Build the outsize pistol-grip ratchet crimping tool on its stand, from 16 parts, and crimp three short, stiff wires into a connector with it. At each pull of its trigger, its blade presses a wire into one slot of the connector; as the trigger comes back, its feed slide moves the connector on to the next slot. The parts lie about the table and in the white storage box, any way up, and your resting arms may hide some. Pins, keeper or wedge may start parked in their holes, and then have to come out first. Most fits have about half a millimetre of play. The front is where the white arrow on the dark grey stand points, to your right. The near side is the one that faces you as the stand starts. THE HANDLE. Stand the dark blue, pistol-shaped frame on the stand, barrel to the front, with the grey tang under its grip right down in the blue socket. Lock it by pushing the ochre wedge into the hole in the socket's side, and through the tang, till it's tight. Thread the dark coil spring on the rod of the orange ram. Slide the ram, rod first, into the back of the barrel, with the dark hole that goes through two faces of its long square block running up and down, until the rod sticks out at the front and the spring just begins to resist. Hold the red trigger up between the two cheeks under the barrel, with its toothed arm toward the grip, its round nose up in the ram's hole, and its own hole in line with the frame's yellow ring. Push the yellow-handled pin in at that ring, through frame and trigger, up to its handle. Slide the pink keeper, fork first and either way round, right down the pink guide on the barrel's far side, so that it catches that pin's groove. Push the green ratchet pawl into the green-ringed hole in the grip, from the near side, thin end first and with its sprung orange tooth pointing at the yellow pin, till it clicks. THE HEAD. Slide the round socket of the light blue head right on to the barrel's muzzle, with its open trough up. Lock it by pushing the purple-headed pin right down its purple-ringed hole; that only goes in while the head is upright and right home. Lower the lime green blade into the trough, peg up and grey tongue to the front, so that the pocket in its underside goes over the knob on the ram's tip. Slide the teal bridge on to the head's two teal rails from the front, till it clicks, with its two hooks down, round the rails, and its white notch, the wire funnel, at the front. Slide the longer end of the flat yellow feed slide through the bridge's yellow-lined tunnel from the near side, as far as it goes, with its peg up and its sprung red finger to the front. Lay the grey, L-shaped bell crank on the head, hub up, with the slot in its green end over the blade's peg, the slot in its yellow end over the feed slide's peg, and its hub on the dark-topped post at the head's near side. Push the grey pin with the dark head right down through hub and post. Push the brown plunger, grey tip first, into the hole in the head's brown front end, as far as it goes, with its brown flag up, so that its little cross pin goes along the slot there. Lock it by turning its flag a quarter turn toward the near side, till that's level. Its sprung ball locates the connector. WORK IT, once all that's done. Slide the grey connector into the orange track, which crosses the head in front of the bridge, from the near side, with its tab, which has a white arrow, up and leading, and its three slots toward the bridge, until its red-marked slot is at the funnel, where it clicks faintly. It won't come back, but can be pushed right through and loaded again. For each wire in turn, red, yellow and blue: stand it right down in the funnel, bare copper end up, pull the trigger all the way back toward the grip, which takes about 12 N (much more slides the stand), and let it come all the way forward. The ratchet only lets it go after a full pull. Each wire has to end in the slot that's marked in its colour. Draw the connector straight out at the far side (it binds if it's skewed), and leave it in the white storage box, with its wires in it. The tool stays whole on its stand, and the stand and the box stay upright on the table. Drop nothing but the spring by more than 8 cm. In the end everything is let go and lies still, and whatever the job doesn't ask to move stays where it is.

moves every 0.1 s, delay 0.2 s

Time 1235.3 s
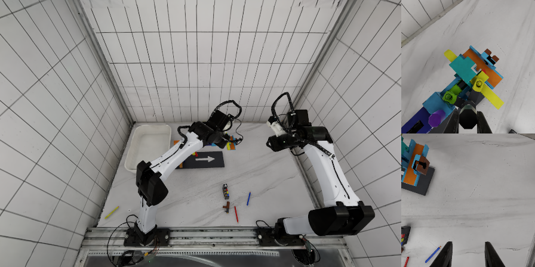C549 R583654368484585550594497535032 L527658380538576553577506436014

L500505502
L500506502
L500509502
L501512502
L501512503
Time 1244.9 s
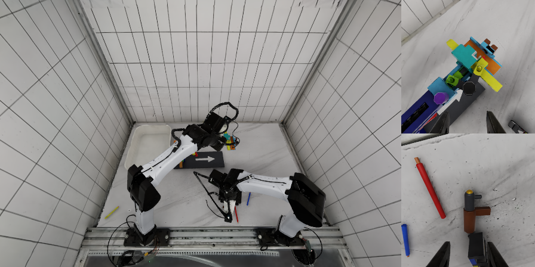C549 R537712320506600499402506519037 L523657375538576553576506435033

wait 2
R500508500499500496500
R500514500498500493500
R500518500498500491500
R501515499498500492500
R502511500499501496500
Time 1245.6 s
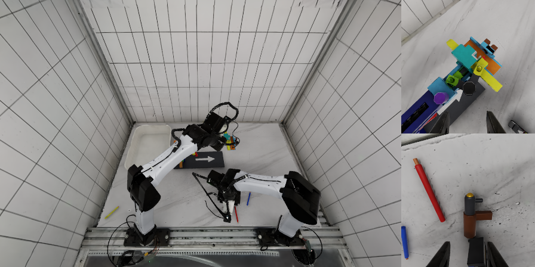C549 R537717320513599497403514518037 L523657375538576553576506435033

R502508500
R502508500
R502511500
R503513499
R504513499
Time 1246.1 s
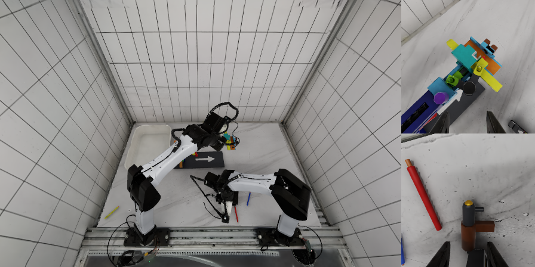C549 R536719320515599496403516518037 L523657375538576553576506435033

R504510499
R503507499
R503506499
R504505499
R504505499
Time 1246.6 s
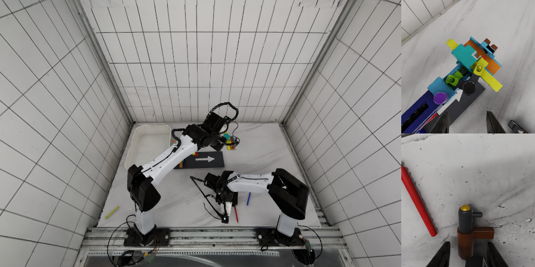C549 R536721320515599496403515518037 L523657375538576553576506435033

R505505498
R504504499
R502503499
hold
hold
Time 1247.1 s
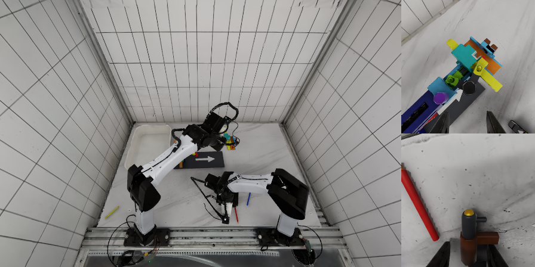C549 R537722319516599496403516518037 L523657375538576553576506435033

R500501501501500500463
R500501501501500500463
R501501500500500500486
R501500500500500500486
R501500500500500500487
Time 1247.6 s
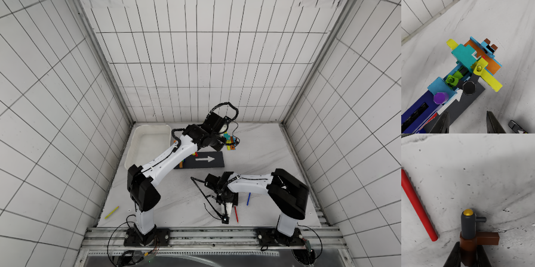C549 R537722320516599496403516519014 L523657375538576553576506435033

R501485500
R501470500
R501471500
R498474501
R499482500
R500487499
R498488500
R497489501
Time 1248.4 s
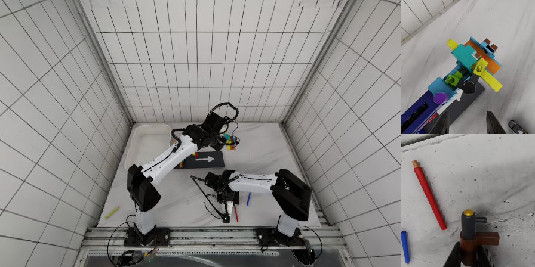C549 R538718319517598495403518519014 L523657375538576553576506435033

R497492501
R499496501
hold
hold
hold
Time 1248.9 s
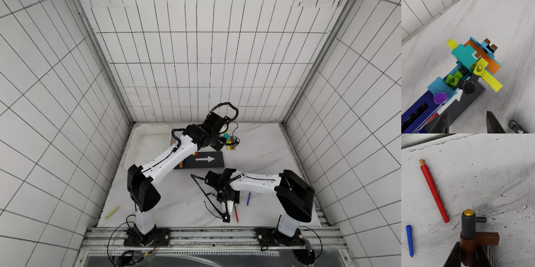C549 R538715319516599496403516519014 L523657375538576553576506435033

hold
R497495499498505501490 L485499502500497500500
R496490498495510502490 L470499504499494500500
R495487496493514503490 L460498505498492499500
R495485496492518504490 L453495508499490499500
R495485495491519504490 L453497507498489499500
R494483496491519505490 L457500505497491500500
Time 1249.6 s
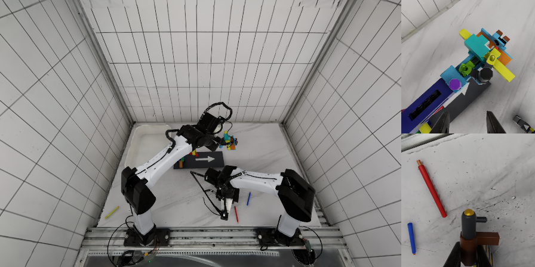C549 R536711321512599491406514530014 L510656376534576555581506442033

R492482497491519506490 L457502505496491500500
R492482498491520506490 L455505504496491501500
R491483498491519506490 L456506502495491501500
R491483499491519507490 L456505501495492501500
R490483499491519507490 L456503501495492501500
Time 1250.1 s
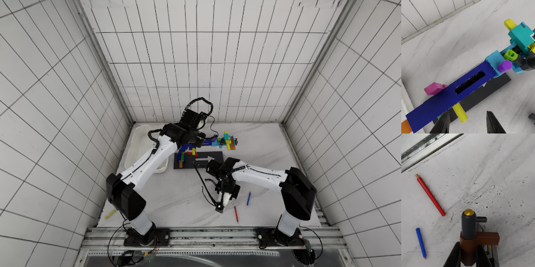C549 R533705322504599484413511547014 L494655378527577558588505453033

R490483500491518507490 L456505501495493501500
R489483501491518507490 L456505501495492502500
R489483501491518507490 L456505501495492502500
R489484501491517507490 L457504502496493502500
R488482503491520507490 L471505500496496501500
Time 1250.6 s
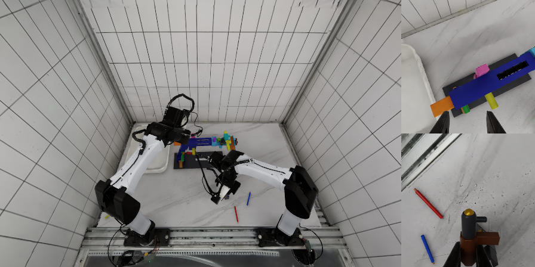C549 R530698324493597477424509564014 L477654381519578560594503466033

R486480506490522508490 L486505497496499501500
R485479508489524509490 L498506496497502501500
R484479509489525510490 L500506496497502501500
R483480510488526510490 L500506497497502501500
R483480510488526510490 L500505497497502501500
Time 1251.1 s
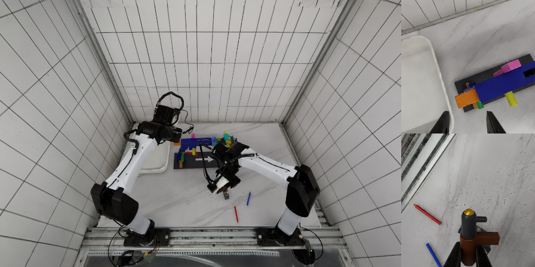C549 R526690329477594473444510582014 L469654381516579560596503471033

R482479513488526510490 L500504497
R481479514488525511490 L499503498
R480479517489525511490 L499502500
R480481518489526512490
R479481521489526512490 L499500502
